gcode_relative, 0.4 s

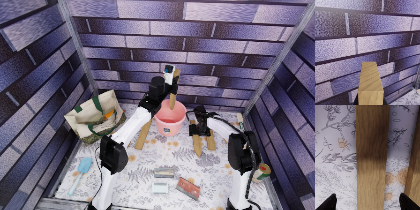R 432 -212 62, 26 -1 -97, -4 -100 0, 79. L 549 -51 421, 83 -55 7, -55 -83 0, 18. Camera -115 51 885, 70 -1 -71, -1 -100 1

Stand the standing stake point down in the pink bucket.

T1 G91 G1 X1.2 Y-0.1 Z0.9 A0.1 B-0.2 C-0.1 S78.9
T2 G91 G1 X14.1 Y-9.2 Z-48.6 A1.4 B2.3 C0.1 S0.0
